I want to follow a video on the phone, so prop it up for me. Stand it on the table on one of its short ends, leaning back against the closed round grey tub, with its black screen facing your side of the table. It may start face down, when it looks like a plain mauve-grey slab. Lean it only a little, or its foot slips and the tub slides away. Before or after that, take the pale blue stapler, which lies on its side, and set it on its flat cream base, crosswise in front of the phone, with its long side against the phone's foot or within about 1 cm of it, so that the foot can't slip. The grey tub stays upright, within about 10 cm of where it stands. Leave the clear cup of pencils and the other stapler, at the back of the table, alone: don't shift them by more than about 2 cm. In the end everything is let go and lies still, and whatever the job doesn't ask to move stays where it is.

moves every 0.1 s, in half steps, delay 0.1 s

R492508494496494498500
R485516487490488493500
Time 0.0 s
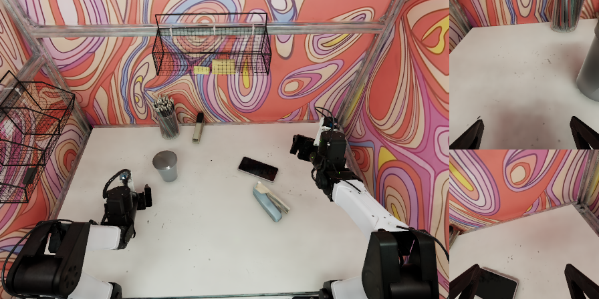C551 R567662394500541591596524489093 L413701370481544588598509516093

R473534477483478487500
R460546466477470483500
R450552459473462481500
R446558453469458478500
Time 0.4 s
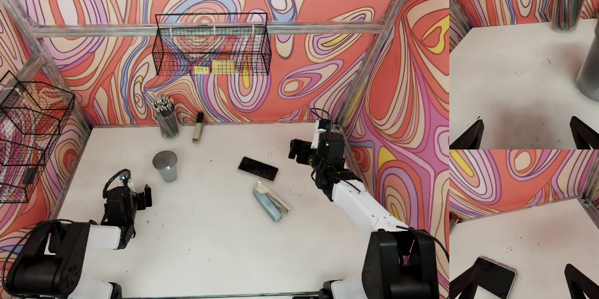C551 R564667391495548587598519495093 L413701370481544588598509516093

R447558451469458478500
R447558449469458476500
R447556451469456478500
R448554453469456478500
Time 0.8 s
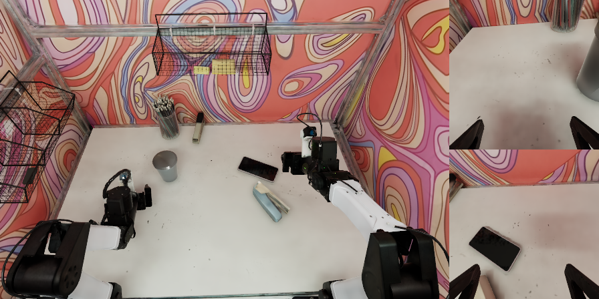C551 R556675384485562577599509512093 L413701370481544588598509516093

R450554455469458478500
R448550455469456478500
R448550455469456478500
R450550455469458478500
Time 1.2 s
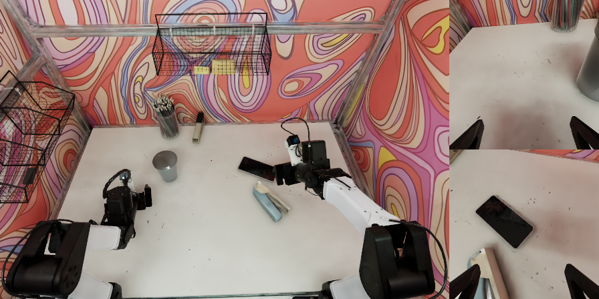C551 R549684378478575563595502530093 L413701370481544588598509516093

R450550453469458478500
R455548452469460480500
R468534462477468485500
R474528467479472487500
